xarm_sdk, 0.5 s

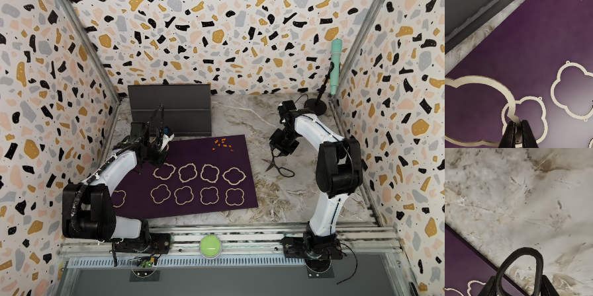R 360 -204 96, 9 16 -98, -58 -80 -19, 39. L 316 263 115, 48 -20 -85, -54 -84 -11, 5. Camera -199 -11 928, 56 4 -82, 3 -100 -2
right.set_servo_cartesian([360.2, -203.7, 95.9, -169.3, 1.0, -35.7])
right.set_gripper_position(359)
left.set_servo_cartesian([315.7, 262.9, 115.2, -173.0, -30.6, -36.4])
left.set_gripper_position(48)

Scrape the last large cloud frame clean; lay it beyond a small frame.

right.set_servo_cartesian([311.4, -245.6, 75.9, -178.1, 0.6, -34.5])
right.set_gripper_position(0)
left.set_servo_cartesian([282.1, 314.2, 96.2, -177.4, -19.9, -35.3])
left.set_gripper_position(0)
